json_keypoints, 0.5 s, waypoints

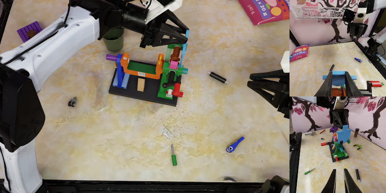R 248 -231 234, 45 84 -30, 88 -47 0, 18. L 364 -69 254, -18 -95 -25, -98 19 -2, 25. Camera -2 12 712, 41 1 -91, 1 -100 -1
{"right": {"points": [194.5, -332.3, 269.7, 231.4, -222.3, 234.0, 264.8, -239.9, 234.1]}, "left": {"points": [386.3, 45.0, 283.9, 342.1, -64.6, 253.3, 386.3, -73.4, 254.1]}}

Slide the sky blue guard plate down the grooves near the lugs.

{"right": {"points": [194.8, -332.4, 269.8, 231.6, -222.3, 234.2, 265.0, -239.9, 234.3]}, "left": {"points": [387.2, 46.2, 267.8, 355.3, -66.1, 238.1, 374.9, -69.9, 238.4]}}
